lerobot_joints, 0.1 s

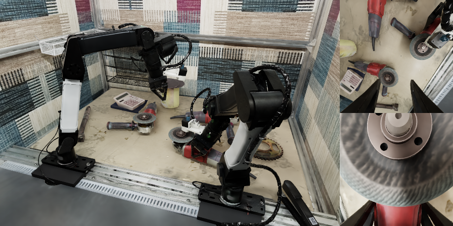R joints 24 70 30 -33 -19 -47, 185 -164 40, 12 41 -91, 96 -29 -1, 71. L joints -49 105 109 -78 -2 20, 264 7 229, 21 -19 -96, -92 -36 -13, 59. Camera -531 -268 600, 84 26 -48, 29 -96 -1
{"right_j1.pos": 24.1, "right_j2.pos": 69.9, "right_j3.pos": 30.1, "right_j4.pos": -32.6, "right_j5.pos": -19.0, "right_j6.pos": -46.7, "right_grip.pos": 75, "left_j1.pos": -49.5, "left_j2.pos": 104.8, "left_j3.pos": 109.4, "left_j4.pos": -78.1, "left_j5.pos": -2.4, "left_j6.pos": 20.2, "left_grip.pos": 63}

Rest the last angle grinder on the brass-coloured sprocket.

{"right_j1.pos": 24.3, "right_j2.pos": 65.3, "right_j3.pos": 37.0, "right_j4.pos": -46.1, "right_j5.pos": -18.6, "right_j6.pos": -46.7, "right_grip.pos": 32, "left_j1.pos": -49.5, "left_j2.pos": 104.8, "left_j3.pos": 109.4, "left_j4.pos": -78.1, "left_j5.pos": -2.4, "left_j6.pos": 20.2, "left_grip.pos": 64}
